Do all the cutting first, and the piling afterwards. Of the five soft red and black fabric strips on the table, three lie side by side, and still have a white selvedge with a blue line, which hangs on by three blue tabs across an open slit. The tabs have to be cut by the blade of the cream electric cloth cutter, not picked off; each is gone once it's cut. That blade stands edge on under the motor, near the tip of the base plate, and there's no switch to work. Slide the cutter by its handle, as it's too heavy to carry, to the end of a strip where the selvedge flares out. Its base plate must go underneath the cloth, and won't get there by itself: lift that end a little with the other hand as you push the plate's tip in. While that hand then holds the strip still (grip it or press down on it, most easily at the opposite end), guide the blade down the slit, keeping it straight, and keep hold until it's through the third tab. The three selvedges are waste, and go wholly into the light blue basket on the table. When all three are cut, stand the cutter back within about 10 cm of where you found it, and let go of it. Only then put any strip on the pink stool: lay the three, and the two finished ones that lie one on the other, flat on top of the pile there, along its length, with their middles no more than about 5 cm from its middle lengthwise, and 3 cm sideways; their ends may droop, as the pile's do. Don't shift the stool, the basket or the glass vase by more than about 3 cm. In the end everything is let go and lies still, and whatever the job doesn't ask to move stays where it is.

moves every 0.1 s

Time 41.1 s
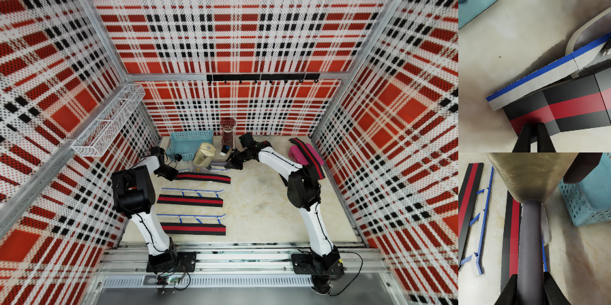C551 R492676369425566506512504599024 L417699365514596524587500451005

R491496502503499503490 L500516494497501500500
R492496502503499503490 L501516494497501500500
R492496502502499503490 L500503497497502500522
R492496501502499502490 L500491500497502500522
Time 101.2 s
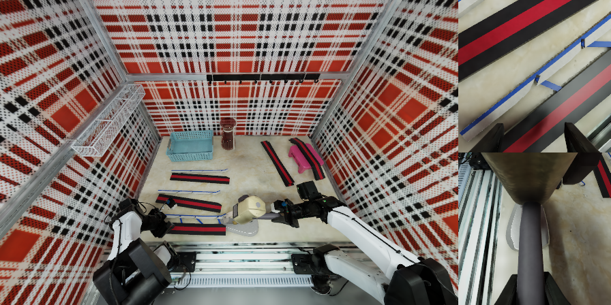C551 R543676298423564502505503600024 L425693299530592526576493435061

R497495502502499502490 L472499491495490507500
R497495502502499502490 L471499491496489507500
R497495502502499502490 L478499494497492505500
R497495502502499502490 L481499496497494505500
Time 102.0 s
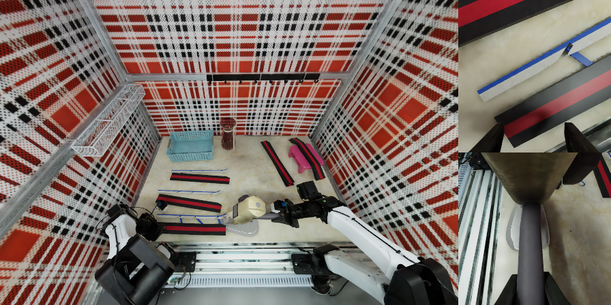C551 R543676298423564502505503600024 L415694295519595524586497448061

R497495502502499502490 L484497499499495504500
R497495502502499502490 L484498498499495503500
R497495502502499502490 L485498499499495503500
R497495502502499502490 L488497500499496503500
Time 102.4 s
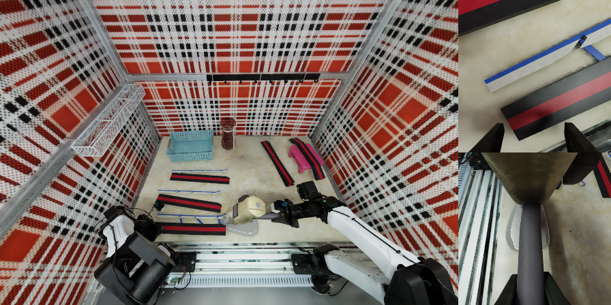C551 R543676298423564502505503600024 L412695294516596524588497453061

R497495502502499502490 L490496501499498503500
R497495502502499502490 L492496501
R497495502502499502490 L493495501
R497495502502499502490 L494496501
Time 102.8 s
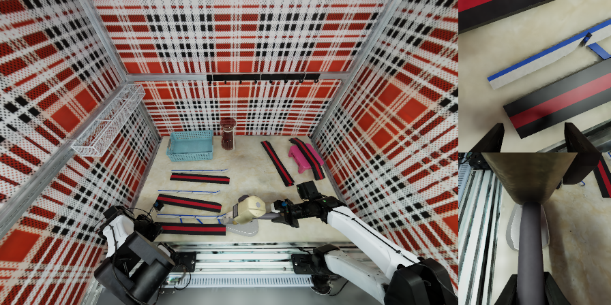C551 R543676298423564502505503600024 L411694294514596523588498453061

R497495502502499502490 L494496502
R497495502502499502490 L496496501
R497495502502499502490 L498498500
R497495502502499502490
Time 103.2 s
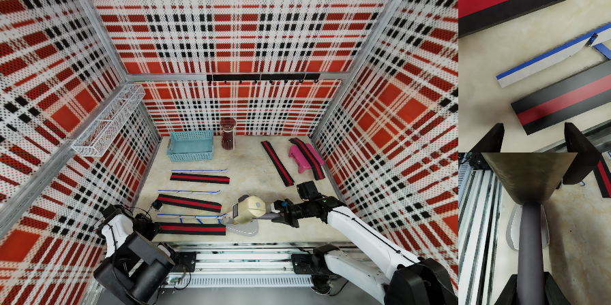C551 R543676298423564502505503600024 L409693295513596524589500454061

R497495502502499502490
R497495502502499502490
R497496503 L501503499500500499460
R497496503 L500507499500500499460
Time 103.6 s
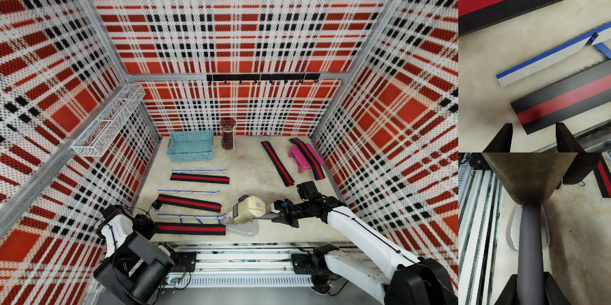C551 R543676298423564502505503600024 L409694294513596524589499454033

R496497503 L500510499500500499464
R496497503502500501490 L499512500501501500485
R496497503 L501514499501501500494
R496498503 L502516499
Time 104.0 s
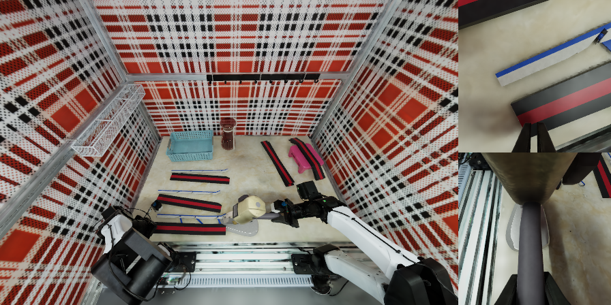C551 R543676299423564502505503600024 L408696294513596523590498456005

R496498504 L506519495
R496499504502501501490 L509522492
R485498504 L509517493
R474498504502502501490 L507511496
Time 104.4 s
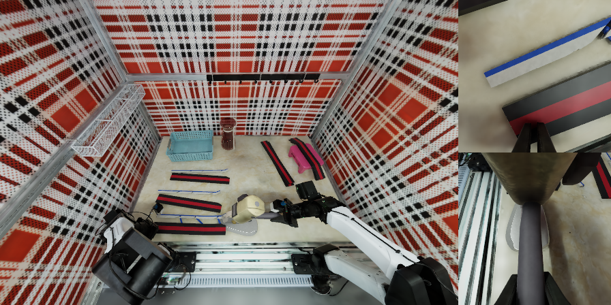C551 R541676299423564502506503600024 L409699293513596525590499456005

R463495509504502501490 L508511495
R458491512504502501490 L508511495
R456489514505503502490 L508511495
R455488515506504502490 L508511495
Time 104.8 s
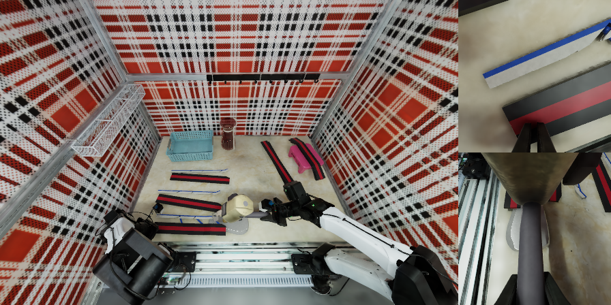C551 R530676300423564503505501600024 L409699293513596525590500456005

R453487515507504502490 L508512495
R452485515508504503490 L508512495
R450484515508504503490 L508511495
R450483515509504504490 L508511495
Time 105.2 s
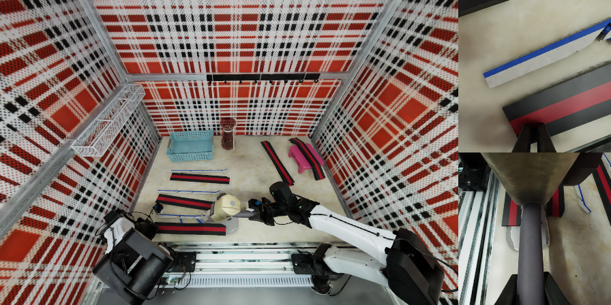C551 R517676301423564503505501600024 L409699293513596525590500456005

R449482515509504504490 L508512495
R448481515509504505490 L508511495
R447481515510504505490 L508511495
R447480514510505505490 L508511495
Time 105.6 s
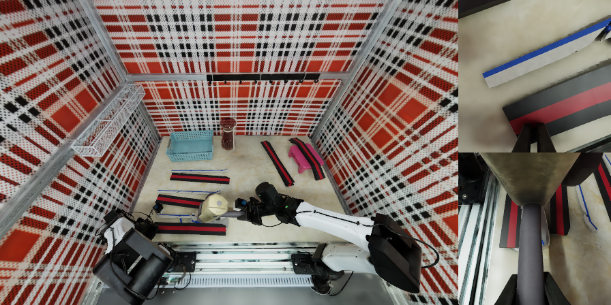C551 R504676301423564503504501600024 L409699293513596525590500456005

R448479513510504506490 L508511495
R450479512510504506490 L508511495
R452479511510503506490 L508512495
R454479510510503506490 L508511495
